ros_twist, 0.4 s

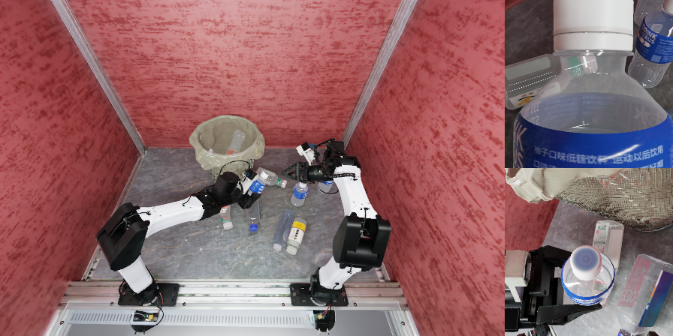R 354 -197 263, 27 86 -44, 41 -51 -75, 62. L 345 -69 166, 54 -66 -52, -77 -64 0, 57. Camera -126 -60 885, 64 -1 -77, 0 -100 1

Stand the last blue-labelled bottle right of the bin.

right_twist: {linear: {x: 0.063, y: 0.122, z: -0.044}, angular: {x: -0.04, y: -0.12, z: 0.01}}
right_gripper: {position: 0.062}
left_twist: {linear: {x: 0.000, y: -0.002, z: 0.005}, angular: {x: -0.01, y: -0.01, z: -0.02}}
left_gripper: {position: 0.046}
